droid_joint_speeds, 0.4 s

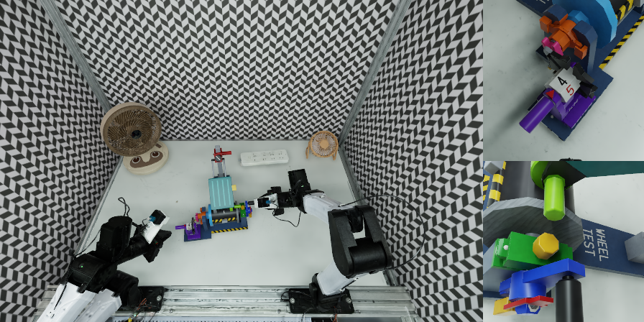R joints 10 91 45 -9 -53 -85, 309 -112 109, 19 84 -51, 86 11 49, 14. L joints -19 22 23 -43 17 16, 167 196 146, 57 -52 -64, -67 -74 0, 0. Camera -114 -60 871, 64 1 -77, 1 -100 -1

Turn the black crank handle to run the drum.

[0.01, -0.07, -0.06, 0.01, -0.01, 0.00, 1.00, 0.00, 0.00, 0.00, 0.00, 0.00, 0.00, 1.00]
